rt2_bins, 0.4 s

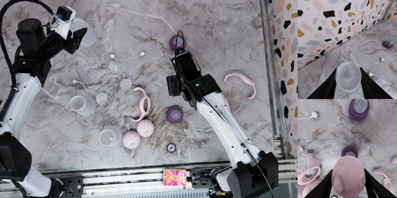R 361 -178 99, 25 4 -97, 14 -99 0, 66. L 560 165 163, 68 -52 -51, -62 -79 -2, 48. Camera 221 -45 943, 10 -2 -99, -6 -100 1

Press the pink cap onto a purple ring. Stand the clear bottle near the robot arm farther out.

0 128 128 127 127 129 128 106 128 128 129 128 127 128 139
